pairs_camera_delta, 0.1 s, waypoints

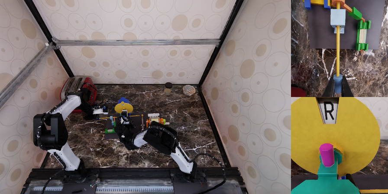R -130 124 896, -4 -68 73, 100 -4 3, 12. L -327 144 888, 25 60 76, 8 77 -63, 12. Camera 885, 0 -64 -77

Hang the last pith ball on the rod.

R: position x=-17 y=+3 z=-1 rotation rx=-0.4 ry=-1.7 rz=-0.7 grip=+1 | L: position x=+0 y=+0 z=+0 rotation rx=+0.1 ry=+0.2 rz=+0.0 grip=-12
